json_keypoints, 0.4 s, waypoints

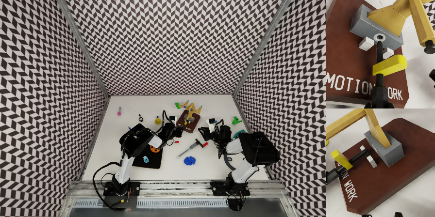R 355 -196 54, 72 58 -38, 48 -82 -32, 21. L 368 -64 43, 59 -72 -38, -40 -67 63, 15. Camera -120 56 881, 63 1 -78, 0 -100 -2
{"right": {"points": [267.8, -265.2, 99.8, 344.6, -179.2, 60.6, 364.5, -213.0, 47.3]}, "left": {"points": [298.2, 21.7, 89.1, 361.4, -75.6, 54.1, 375.3, -52.7, 32.5]}}

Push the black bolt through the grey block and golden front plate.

{"right": {"points": [267.8, -265.2, 99.8, 344.8, -179.5, 60.4, 364.3, -212.7, 47.4]}, "left": {"points": [306.8, 17.0, 91.3, 370.0, -76.1, 48.4, 377.9, -62.7, 35.8]}}
